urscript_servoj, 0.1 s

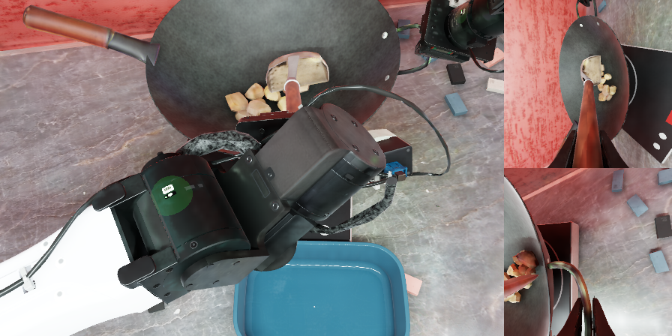R joints 7 126 125 -61 -14 19, 522 -196 181, 44 27 -86, -6 -94 -33, 8. L joints -61 91 94 -50 -42 42, 287 5 306, 83 -14 -54, -56 -13 -82, 19. Camera 12 5 725, 49 9 -87, 4 -100 -8
servoj([0.1201, 2.1905, 2.1840, -1.0649, -0.2373, 0.3329]) # right
rq_move(234) # right
servoj([-1.0699, 1.5836, 1.6390, -0.8790, -0.7256, 0.7278]) # left
rq_move(200) # left

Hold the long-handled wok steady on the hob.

servoj([0.1189, 2.1868, 2.1884, -1.1089, -0.2309, 0.2892]) # right
rq_move(255) # right
servoj([-0.9937, 1.6313, 1.6272, -0.8656, -0.7592, 0.8110]) # left
rq_move(255) # left
